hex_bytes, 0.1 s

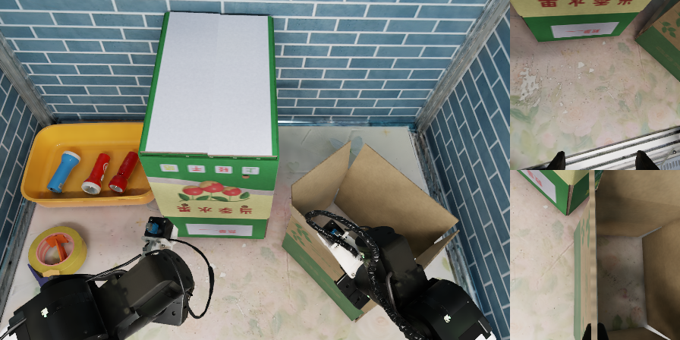R 197 697 232, -20 80 57, 73 -27 63, 2. L -106 646 170, 25 86 45, 97 -20 -16, 49. Camera 963, 3 85 52, 100 -4 0

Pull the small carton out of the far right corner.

7A077979282682C796FFF800800800800800800778
